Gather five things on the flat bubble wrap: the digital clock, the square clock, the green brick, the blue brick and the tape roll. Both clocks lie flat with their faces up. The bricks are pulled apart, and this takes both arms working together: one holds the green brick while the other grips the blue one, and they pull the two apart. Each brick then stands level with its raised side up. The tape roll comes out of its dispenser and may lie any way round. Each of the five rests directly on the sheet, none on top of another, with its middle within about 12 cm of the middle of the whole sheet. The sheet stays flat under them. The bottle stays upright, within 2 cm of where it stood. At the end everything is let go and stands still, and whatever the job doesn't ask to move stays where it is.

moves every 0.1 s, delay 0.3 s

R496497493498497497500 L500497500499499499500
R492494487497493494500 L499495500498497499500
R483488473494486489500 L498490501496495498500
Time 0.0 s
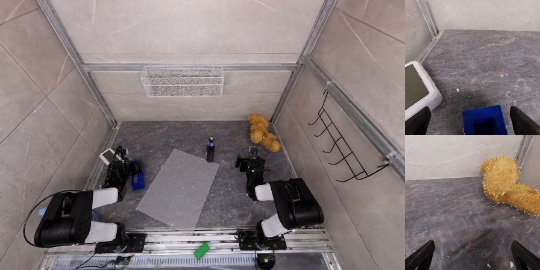C550 R561690372510532594599501490095 L400693366486543589599503514095

R475485463491480484500 L498482503497494497500
R466489451486474479500 L496477504495491496500
R463499443481471474500 L494480502493489495500
R462515436476469471460 L491485500489487493500
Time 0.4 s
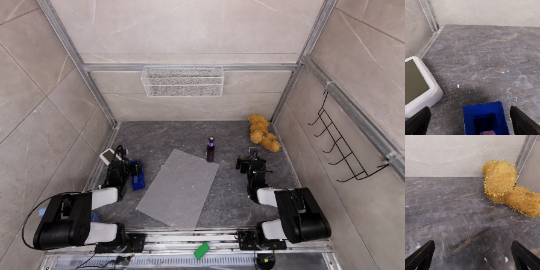C550 R559686368506532595600495495095 L400693366485547587599502516095

R463524433474469469460 L489489498487485492500
R464523433474469468473 L485493497485484492500
R466519432476469468494 L483496496484483492500
R471516432478471468500 L480503496483482491500
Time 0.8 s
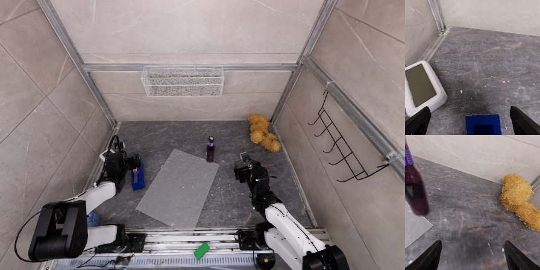C550 R547678352487540591594475524067 L398686368479551583597499525095

R477514432480473467500 L477511496482482491500
R481511434482474467500 L473518496482481491500
R484508436484476467500 L470520495482481492500
R486506439485478468500 L471519497484482492500
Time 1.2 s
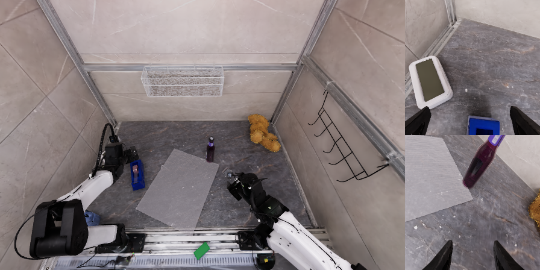C550 R531681332469561573567460562051 L394682370473562573592495539095

R487504441487479470500 L472517497485483492500
R486502443488480471500 L474515497486484493500
R485501444488480472500 L475513497487485494500
R483502445488479473500 L478512497488487494500
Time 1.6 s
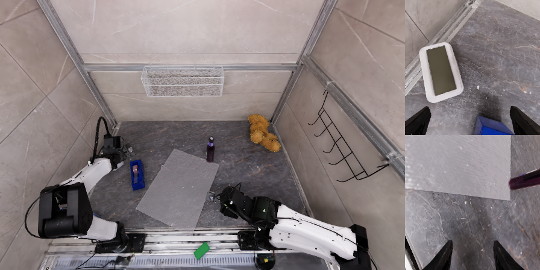C550 R519684309469581549525457587051 L386687371468575557584494554095

R482503444487478474500 L479512496489487495500
R482507444486477475500 L482511496490488495500
R482509445485476475500 L484511496490489495500
R486510451486477477500 L485509496491491496500
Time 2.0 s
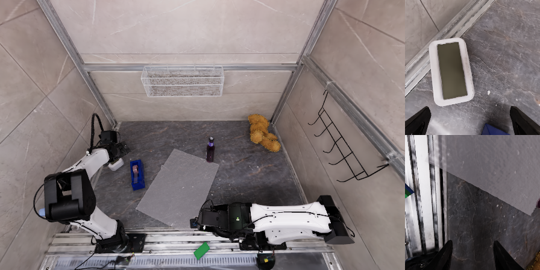C550 R510686291484593532488466593051 L379691373466583545575496566095

R489510455487478478500 L486508495491491496500
R493508463489481481500 L489507494492493497500
R496507469491483483500 L491507495493493497500
R501503477493487487500 L493506494494495498500
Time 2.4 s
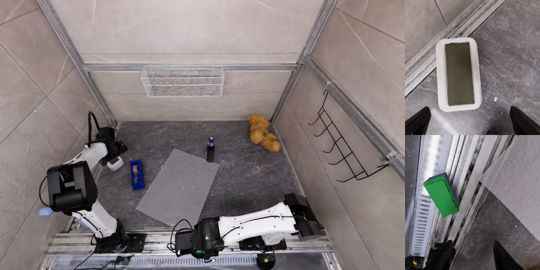C550 R501690274500598519460483590051 L374693374466587535569497572095

R504501483495490489500 L493505495495495498500
R508498490496494491500 L494503495496496499500
R509496494498496493500 L495502496497497499500
R510496497498497494500 L496502496497498499500
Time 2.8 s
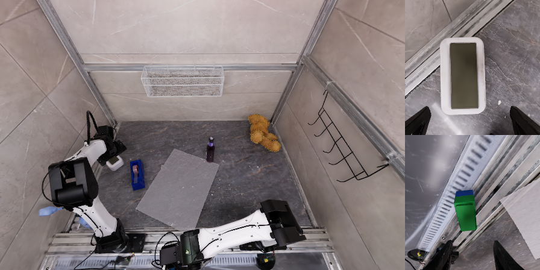C550 R496694265509599512445495583051 L372695373467589530566499575095

R509495498499498494500 L496501496497498499500
R509495498499498495500 L497501497497498499500
R509495498499499495500 L497501497497498500500
R508497498500499495500 L498502497
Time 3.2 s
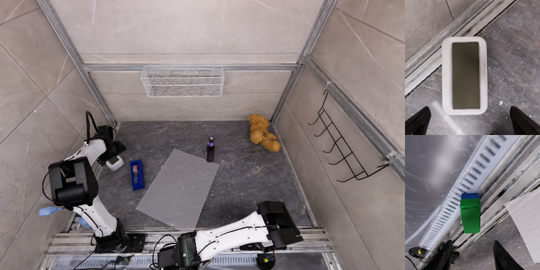C550 R496695264511599510442498582051 L372695373467590529565499576095

R507498499500499496500 L498502497
R504499499 L498501498
R502500500 L498500499
hold
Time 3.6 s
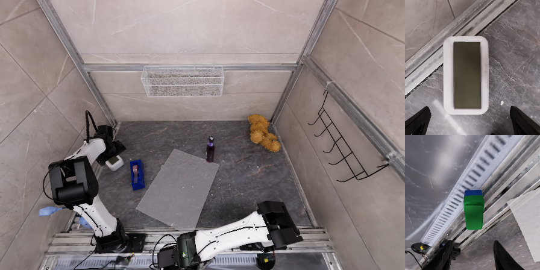C550 R498693264514599510442500581051 L372695373467591527564500577095

hold
hold
hold
hold
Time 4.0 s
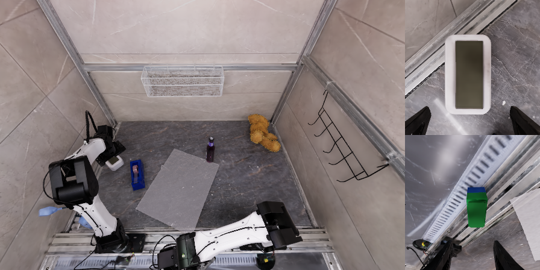C550 R499693263516598510441502581051 L371696372467591526563501577095

hold
R498506501 L496505502
R496512502500498501500 L491511504501499500500
R496522503 L486523508
R498531504 L483533511
R501535505 L485537512
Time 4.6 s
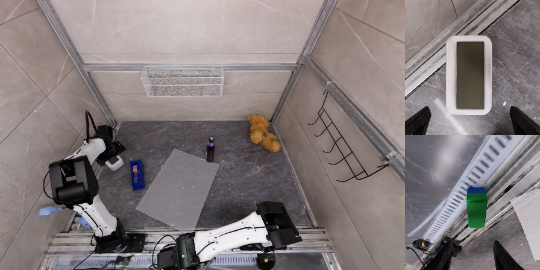C550 R498694263516598510441502581051 L371696372466591526563502578095

R501533505 L488536512
R499528505 L492529511501503499500
R499524505 L494525510501503499500
R499519505 L497519507501503499500
